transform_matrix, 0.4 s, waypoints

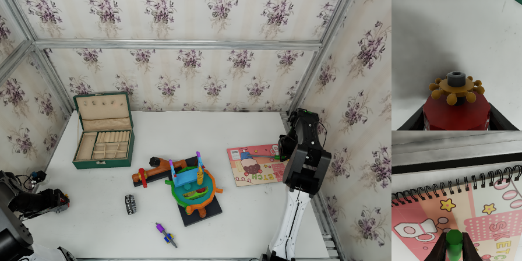R 445 -454 35, -2 5 -100, -99 11 2, 18. L 225 432 43, 31 -23 -92, 26 -91 31, 69. Camera -113 -62 867, 65 -1 -76, 0 -100 2
right matrix: -0.110 -0.994 -0.015 0.445 -0.993 0.109 0.055 -0.454 -0.053 0.021 -0.998 0.035; gripper: 0.018
left matrix: 0.915 0.257 0.311 0.225 0.334 -0.915 -0.227 0.432 0.226 0.312 -0.923 0.043; gripper: 0.069

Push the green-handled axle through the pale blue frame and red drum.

right matrix: 0.055 -0.998 -0.032 0.434 -0.996 -0.058 0.072 -0.407 -0.074 0.027 -0.997 0.097; gripper: 0.000
left matrix: 0.918 0.074 0.389 0.233 0.122 -0.987 -0.100 0.409 0.377 0.140 -0.916 0.100; gripper: 0.028
